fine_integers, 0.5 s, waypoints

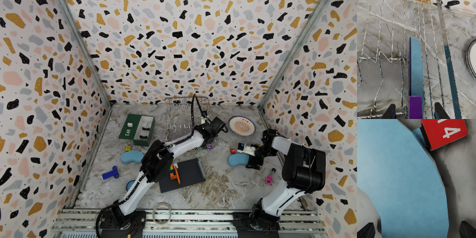R 302 -357 18, 10 24 -97, 91 -41 -1, 89. L 438 -109 130, 73 -15 -66, 4 -96 26, 39. Camera -110 67 870, 64 -1 -77, 1 -100 2
30166,-35728,1778,-25004,-16182,-3208,8906,43810,-10863,13045,26684,2087,11557,3946

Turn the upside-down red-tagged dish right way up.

30098,-35781,1708,-25026,-16191,-3172,4528,42387,-10213,14765,26953,1998,11416,4016
